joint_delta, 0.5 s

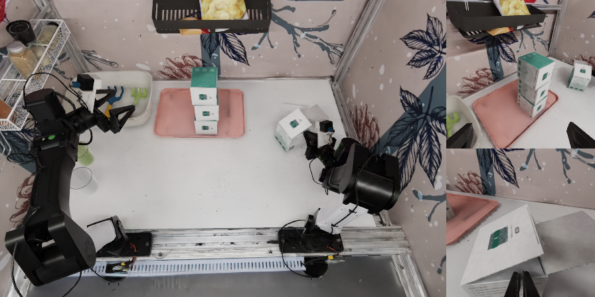R joints -25 91 16 58 -43 -9, 353 -338 106, 91 33 -23, 34 -94 -2, 2. L joints 19 63 53 -10 62 16, 331 262 319, 71 -68 -19, -68 -73 2, 88. Camera -172 -15 867, 53 -2 -85, -2 -100 1

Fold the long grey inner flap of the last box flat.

R584340479379596530501 L500500500500500500501
